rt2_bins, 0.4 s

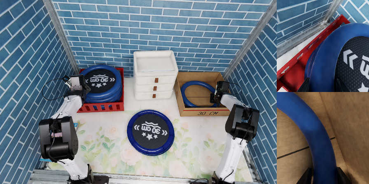R 559 -486 38, 48 -41 -77, -26 -91 32, 35. L 472 437 174, 68 35 -65, 67 -65 36, 36. Camera -76 72 885, 62 1 -79, 5 -100 3

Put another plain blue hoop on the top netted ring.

0 128 128 128 126 129 126 187 128 128 128 128 128 128 255
